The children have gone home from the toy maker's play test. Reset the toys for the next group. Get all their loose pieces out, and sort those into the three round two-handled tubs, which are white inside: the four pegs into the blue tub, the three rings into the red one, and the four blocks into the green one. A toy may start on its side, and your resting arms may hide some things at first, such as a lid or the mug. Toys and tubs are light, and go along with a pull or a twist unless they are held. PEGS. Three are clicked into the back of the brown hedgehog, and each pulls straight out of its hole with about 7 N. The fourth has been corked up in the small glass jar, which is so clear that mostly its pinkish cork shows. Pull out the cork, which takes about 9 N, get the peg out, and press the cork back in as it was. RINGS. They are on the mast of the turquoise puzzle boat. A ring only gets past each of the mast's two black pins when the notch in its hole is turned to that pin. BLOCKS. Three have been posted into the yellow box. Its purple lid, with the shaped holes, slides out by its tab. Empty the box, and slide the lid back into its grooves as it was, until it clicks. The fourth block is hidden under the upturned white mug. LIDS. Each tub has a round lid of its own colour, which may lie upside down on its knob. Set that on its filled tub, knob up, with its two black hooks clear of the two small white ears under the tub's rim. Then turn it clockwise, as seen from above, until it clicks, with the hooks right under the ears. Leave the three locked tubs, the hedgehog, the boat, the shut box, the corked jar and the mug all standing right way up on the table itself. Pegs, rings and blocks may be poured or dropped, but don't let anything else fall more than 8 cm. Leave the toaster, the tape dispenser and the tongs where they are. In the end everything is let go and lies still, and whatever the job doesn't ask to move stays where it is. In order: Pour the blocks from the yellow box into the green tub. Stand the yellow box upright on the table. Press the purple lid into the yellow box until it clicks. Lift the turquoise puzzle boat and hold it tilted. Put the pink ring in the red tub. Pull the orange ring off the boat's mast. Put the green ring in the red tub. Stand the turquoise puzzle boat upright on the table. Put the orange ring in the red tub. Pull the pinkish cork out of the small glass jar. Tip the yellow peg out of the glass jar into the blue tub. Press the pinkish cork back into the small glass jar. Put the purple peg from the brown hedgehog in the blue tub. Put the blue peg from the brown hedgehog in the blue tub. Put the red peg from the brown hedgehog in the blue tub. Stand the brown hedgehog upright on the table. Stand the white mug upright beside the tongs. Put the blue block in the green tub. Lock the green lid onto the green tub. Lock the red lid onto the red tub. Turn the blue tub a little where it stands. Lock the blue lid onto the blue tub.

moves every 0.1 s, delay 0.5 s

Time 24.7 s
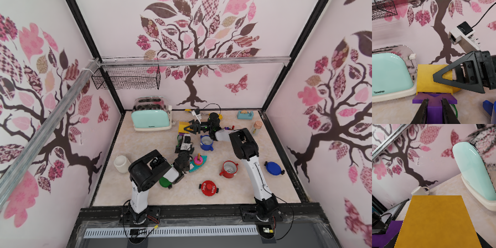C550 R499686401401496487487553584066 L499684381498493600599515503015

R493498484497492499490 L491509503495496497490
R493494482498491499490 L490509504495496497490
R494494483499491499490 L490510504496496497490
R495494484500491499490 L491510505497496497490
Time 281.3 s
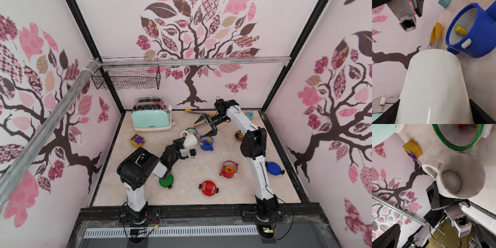C550 R522678388412539474547571447094 L503701381553522582533584456074

L500475501508500495490
L499482501506499496490
R500502500 L499491501504499498490
L499498501
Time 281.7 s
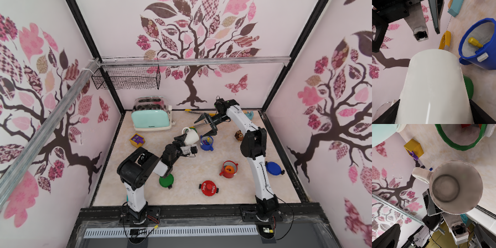C550 R522677388411539474546571447094 L505693382555512582537585463074

L499502501
L499504500
L499505500
L499505500
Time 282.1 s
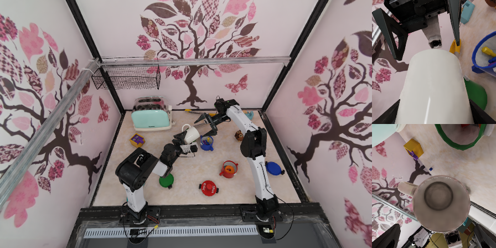C550 R522677388411539474546571447094 L506686383556503583541586469074

L499505500
L499505500
L500505500
L500505500
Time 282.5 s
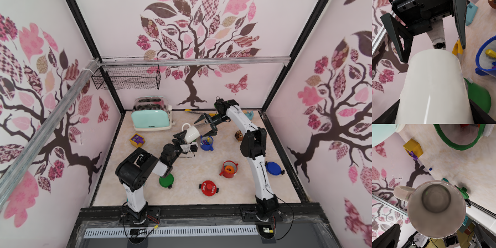C550 R522678388412539474547571447094 L506685383556502583541586471074

L500505500
L500504500
L500504500
R492506500500501498500 L500504500
R485511501499502496500 L500504500
R478515499499502496500 L500504500
R476513497500502497500 L500504500
R479509498502502499500 L500504500
R484502500505501500500 L500503500
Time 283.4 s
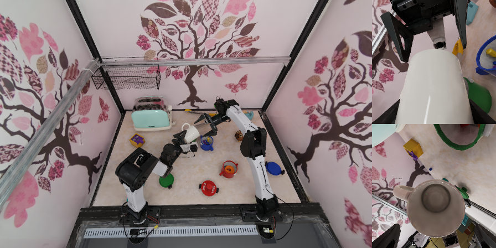C550 R521678388412539474547571447094 L506685383555502583542586471074

R490494501506501500500 L502495499
R494489501506501500500 L502491498503502499490
R499488501505502500500 L502492499502502499490
R502488501504502500500 L502493499
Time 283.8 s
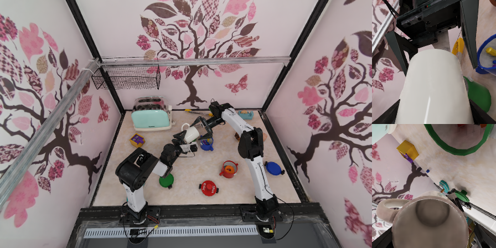C550 R514685387413540472549567444094 L505687383554505584541586469074

R502488501503502499500 L501493499
R502488501503502499500 L501493499
R502489501503501500500 L501493499
R502491500 L500494500
